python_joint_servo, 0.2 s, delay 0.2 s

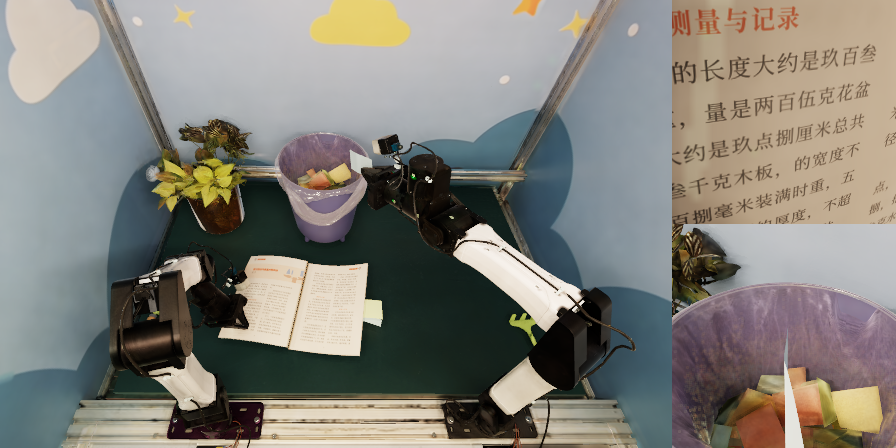R joints 33 92 86 -6 -2 -1, 430 -18 363, 80 56 -21, 57 -82 1, 1. L joints 14 95 49 -58 27 23, 214 278 26, -11 -49 -87, -10 -86 50, 0. Camera -146 73 872, 64 -3 -77, -1 -100 4
right.servo_j([0.582, 1.608, 1.500, -0.099, -0.037, -0.017])
right.gripper.move(0.001)
left.servo_j([0.241, 1.656, 0.858, -1.005, 0.475, 0.404])
left.gripper.move(0.000)

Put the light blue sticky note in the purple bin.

right.servo_j([0.592, 2.118, 2.167, -0.396, -0.007, -0.001])
right.gripper.move(0.000)
left.servo_j([0.228, 1.661, 0.829, -0.938, 0.489, 0.388])
